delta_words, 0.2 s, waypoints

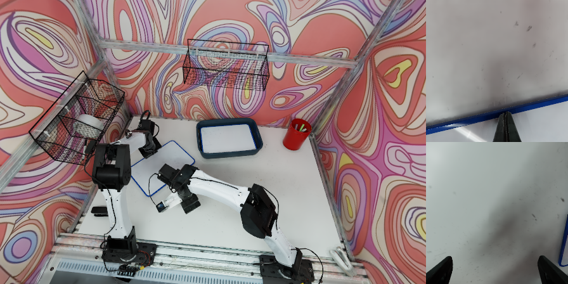R -96 796 330, -8 99 14, -55 -16 82, 90. L -299 860 619, -7 93 35, 79 -16 59, 0. Camera 881, 2 78 63, 100 -3 0

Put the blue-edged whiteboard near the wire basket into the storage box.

R right 0 open 1 L left 17 up 10 away 20 tipnear 6 ccw 3 tipright 2
